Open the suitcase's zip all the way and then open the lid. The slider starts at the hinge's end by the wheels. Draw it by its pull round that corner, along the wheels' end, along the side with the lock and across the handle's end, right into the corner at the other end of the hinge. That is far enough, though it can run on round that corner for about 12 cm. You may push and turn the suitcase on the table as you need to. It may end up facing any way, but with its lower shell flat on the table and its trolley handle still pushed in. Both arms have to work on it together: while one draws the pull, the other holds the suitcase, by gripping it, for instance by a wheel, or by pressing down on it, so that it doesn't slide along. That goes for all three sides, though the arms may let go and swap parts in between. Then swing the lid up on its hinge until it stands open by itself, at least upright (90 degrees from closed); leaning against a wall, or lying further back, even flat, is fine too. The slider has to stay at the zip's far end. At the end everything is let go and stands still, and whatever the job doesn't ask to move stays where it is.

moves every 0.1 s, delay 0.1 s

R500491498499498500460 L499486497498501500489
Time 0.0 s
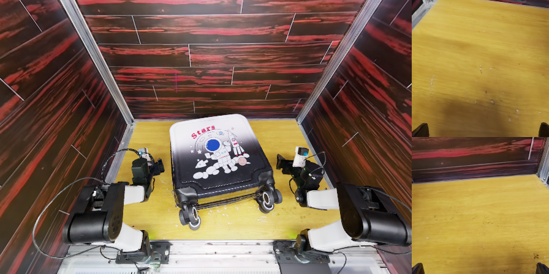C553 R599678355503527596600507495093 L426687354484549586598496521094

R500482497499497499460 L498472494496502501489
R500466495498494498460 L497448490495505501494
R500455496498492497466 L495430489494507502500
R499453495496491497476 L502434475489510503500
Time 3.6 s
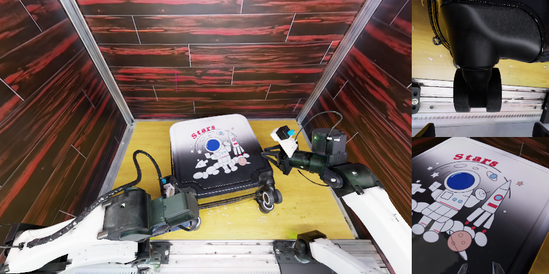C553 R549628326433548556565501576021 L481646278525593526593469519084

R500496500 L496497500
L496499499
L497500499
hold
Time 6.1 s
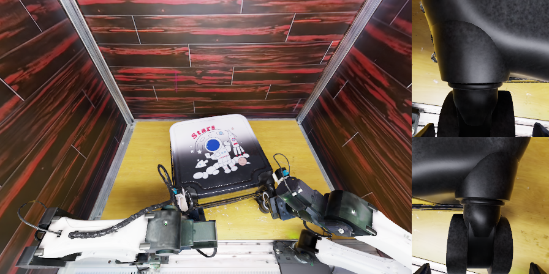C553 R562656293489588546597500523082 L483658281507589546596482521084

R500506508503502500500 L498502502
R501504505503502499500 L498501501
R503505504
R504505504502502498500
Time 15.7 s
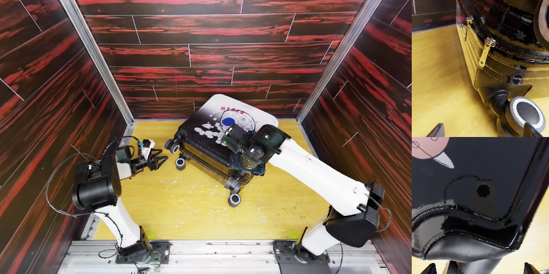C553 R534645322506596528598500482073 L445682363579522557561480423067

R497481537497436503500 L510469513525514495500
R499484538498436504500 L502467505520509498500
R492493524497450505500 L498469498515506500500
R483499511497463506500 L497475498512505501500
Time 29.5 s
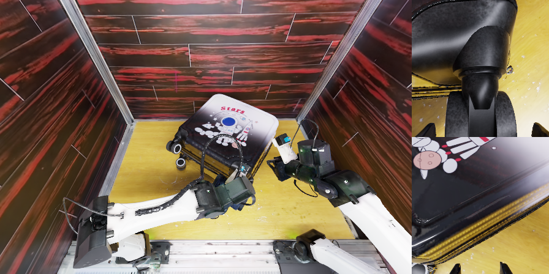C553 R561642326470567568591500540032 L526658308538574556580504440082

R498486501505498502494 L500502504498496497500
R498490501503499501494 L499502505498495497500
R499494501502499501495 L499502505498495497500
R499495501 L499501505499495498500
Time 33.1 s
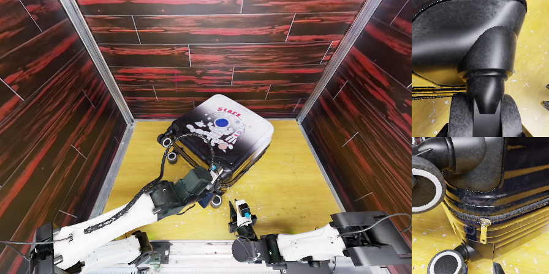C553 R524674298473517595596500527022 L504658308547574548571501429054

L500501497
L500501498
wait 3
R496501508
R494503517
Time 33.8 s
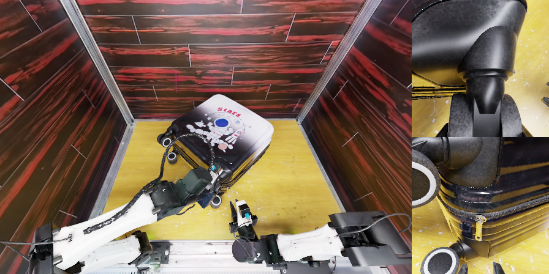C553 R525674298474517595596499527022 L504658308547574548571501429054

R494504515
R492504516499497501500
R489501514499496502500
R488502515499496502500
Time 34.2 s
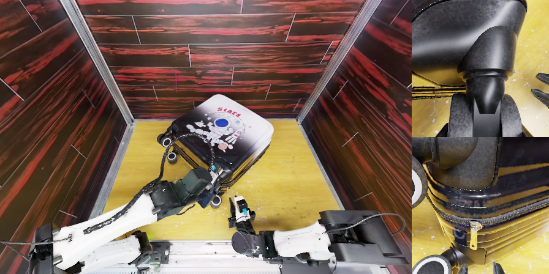C553 R525676303476517595597497525022 L504658308547574548571501429054

R490501511499496502500
R490499508499495503500
R490498507499496503500
R492500509499497503500
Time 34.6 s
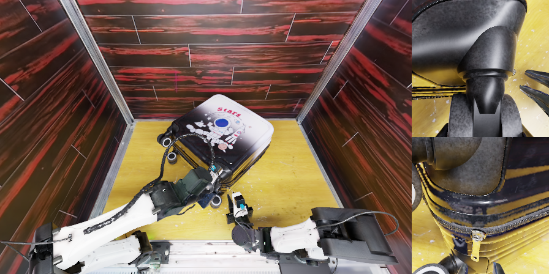C553 R523677306475518595596497526022 L504658308547574548571501429054

R492501509499497502500
R491500510499497503500
R490499509500497503500
R490498506500496503500
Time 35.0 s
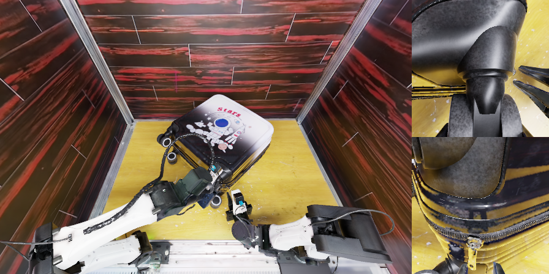C553 R523678309475519595597496526022 L504658308547574548571502429054

R490496504500496504500
R491495502500497504500
R492495502500497504500
R493496502500498503500
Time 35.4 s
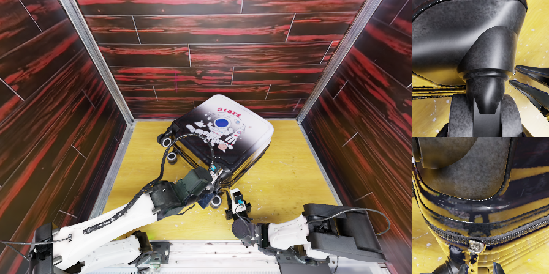C553 R523678309474518595596496527022 L504658308547574548571502429054

R493496502500498503500
R494497502500498503500
R495498501
R497499500
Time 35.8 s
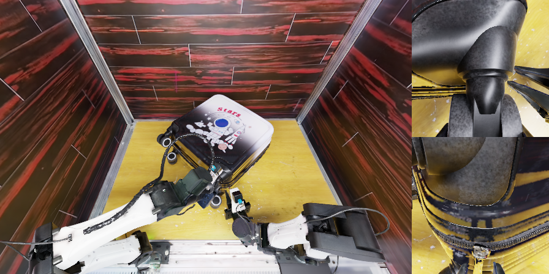C553 R521677310473518594596498528022 L504658308547574548571502429054

hold
hold
hold
hold
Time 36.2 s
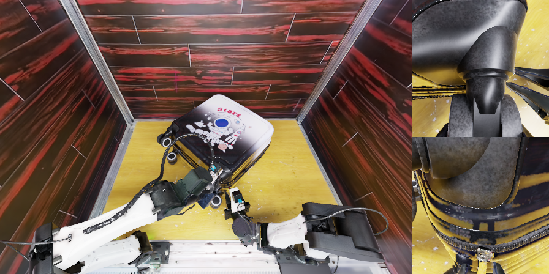C553 R521677310472517594596499529022 L504658308547574548571502429054

R500500502500500500495
R500501503500500500495 L500501500
R500501503500500500494
R500501502500500500494
R501501501498492499494
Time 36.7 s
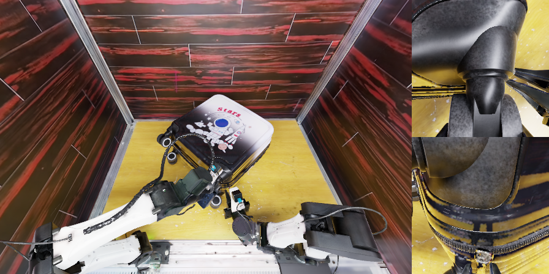C553 R521677310472518594596499529015 L504658308547574548571501429054

R503502500496484498495
R510504502494478496495
R514504503494474495495
R515504507494475495495
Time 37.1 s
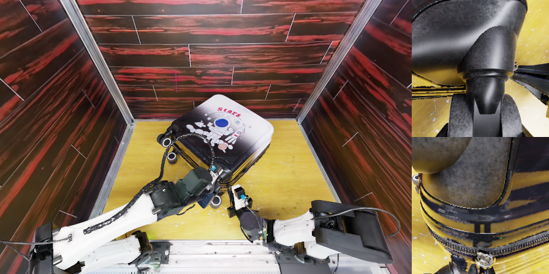C553 R523678312461522589591499541008 L504658308547574548571501429054

R512505508493476495495
R509502509495476496507
R508499509497476498500
R509498510499476499500
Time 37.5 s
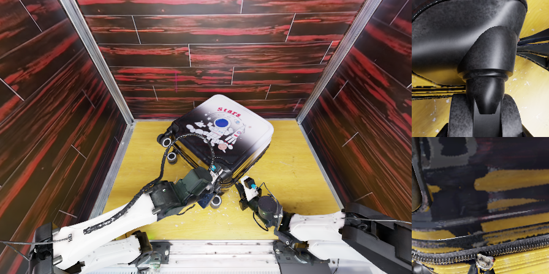C553 R532678319448528581584499554008 L504658308547574548571501429054

R510497511500476500500
R514497515501478501500
R517497518501481501500
R522496524502487502500
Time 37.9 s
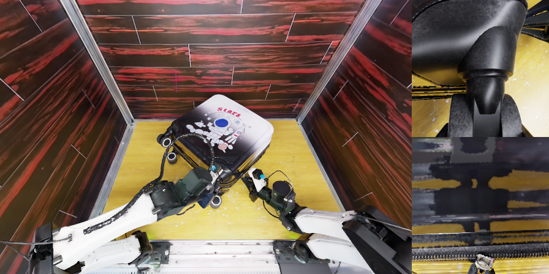C553 R540678326436529572575499567008 L504658308547574548571501429054

R525495528502492502500
R529495532503495503500
R532494536504497504500
R536496539504499505500
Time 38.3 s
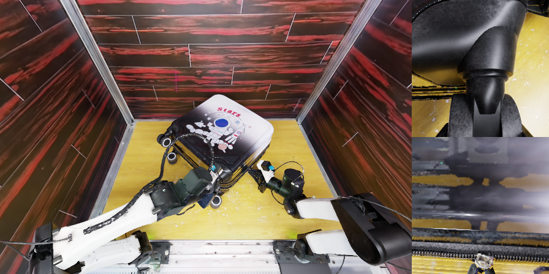C553 R549678335430526566568500573008 L504658308547574548571501429054

R538497541504501505500
R538498541503502504500
R537499540502502504500
R533499534502502503500 L496501500
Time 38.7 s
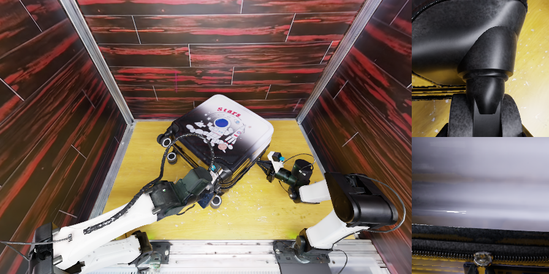C553 R561678347428520566567500574008 L504658308547574548571501429054

R530500530502502503500 L492501500501502502490
R522499516501504502500 L480501499502506505490
R517499506501506502500 L468501499503509508490
R510499491501506502500 L453500497505514513490
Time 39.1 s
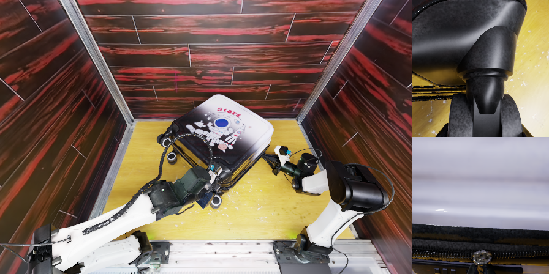C553 R568678355426516566566499575008 L503658308550574546570498428054

R507500480501506502500 L442500498508517517490
R504500472500503502500 L436501498509519519490
R501501467499500501500 L435501499511519520490
R499502467499498501500 L433501500512519521490
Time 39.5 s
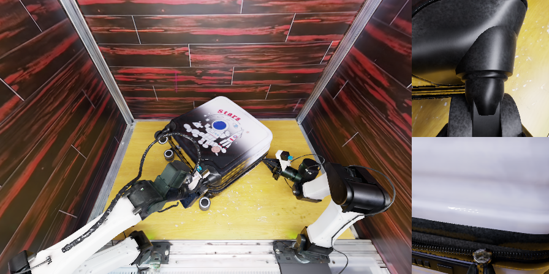C553 R567678348425513565565499576008 L490658306551577538558501419054

R495502465499495501500 L433500500513519521490
R487501463499491501500 L435500501514518520490
R482501460499488501500 L435500501514518520490
R475505456496489501500 L432499501515518520490
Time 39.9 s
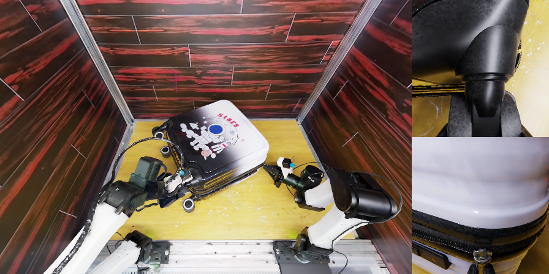C553 R565678338422513561562499579008 L473658305551579535543511411054

R469510452494490501500 L429499501515518521490
R462505449494490498500 L427498501516517522490
R459501449495491495500 L428498501516517523490
R472501465495494495500 L447497501512514521490
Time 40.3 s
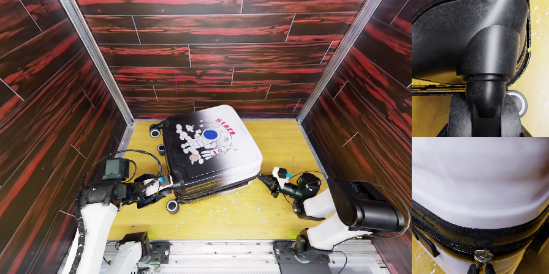C553 R555678325416514552552499585008 L455658304551578537529525408053

R488502482496498497500 L467497501509510518490
R499502497 L482498501506507514490
L485499502505505512490
L485499503505504512490
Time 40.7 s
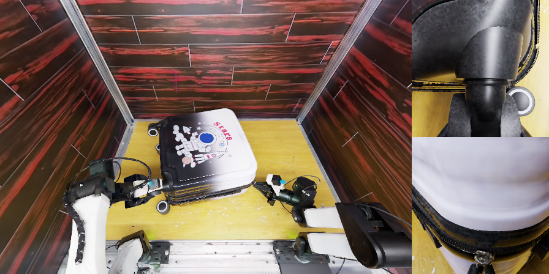C553 R550678317414519547548499588008 L448658304548579538522531407053

L485499503504503511490
L486499503503502511490
L487499503503501510490
L489499503502501508490
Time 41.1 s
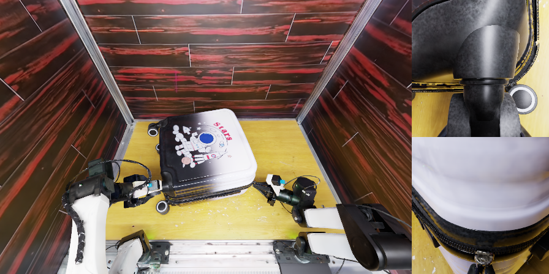C553 R550678317414519547547500588008 L447658304547580538518534408052

L492499502501500506490
L493499502501499504490
L495499502501499503490
L496499503
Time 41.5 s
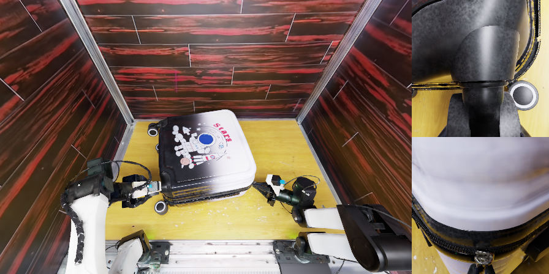C553 R550678317413519546547500588008 L445658304544582538515535407052

L497499503
L497499503
L497499503
L498499503
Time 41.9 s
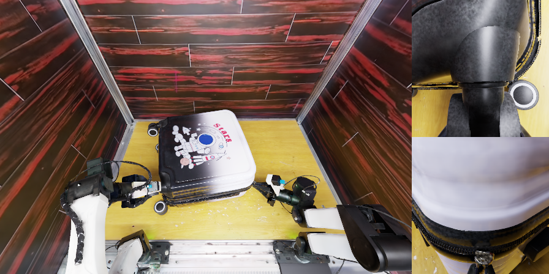C553 R550678317413519546547500588008 L445658304543582538515535407052

L498499503
L498499503
L498499503
L498499503
L498499503
L498499503
R500497506504489506500 L498499503
R501494510508477512500 L498499503
R500496525505476511500 L498499503
R495501529500478507500 L498499503
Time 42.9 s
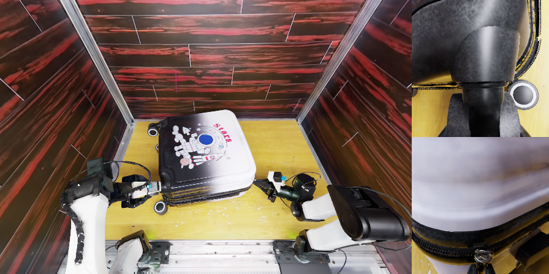C553 R551678322409512539540501592008 L445658304543582538515535407052

R492502532496485502500 L498499503
R490502540497489501500 L498499503
R489502545498492501500 L498499503
R489502548499494500500 L498499503
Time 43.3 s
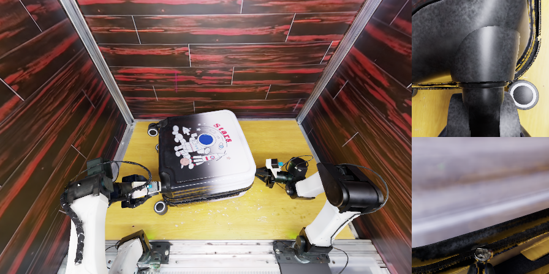C553 R549678334404509525526503597008 L445658304543582538515535407052

R489502549498496500500 L498499503
R488502550498496499500 L498499503
R488502551498497499500 L499499503
R488502551498497499500 L499499502
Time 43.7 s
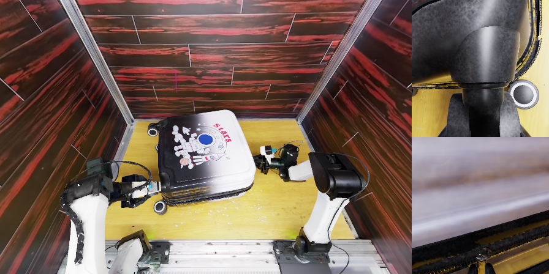C553 R546678350402508520520503598008 L444658304542582538514535408052

R489502552
R489503552
R489503552498499499500
R488504552497499499500
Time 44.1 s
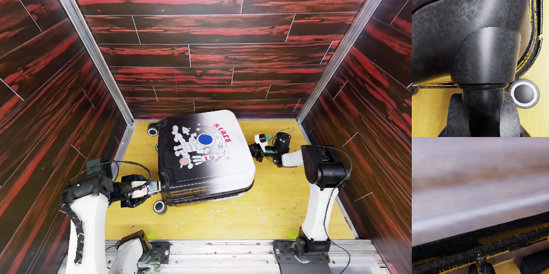C553 R543678366402508517517503598008 L444658304541583538514536408052

R488504552497498499500
R488504552497498499500
R488504551
R487504551
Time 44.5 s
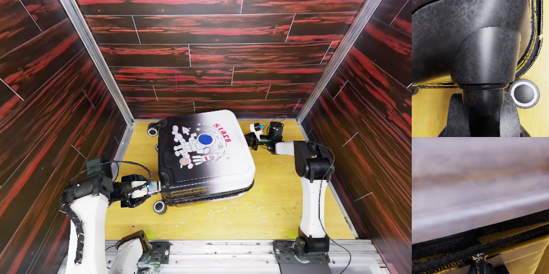C553 R540678383401508514515504599008 L444658304541583538514536408052

R488505544
R489506539497501498500
R487504537498501498500
R484503539500501498500
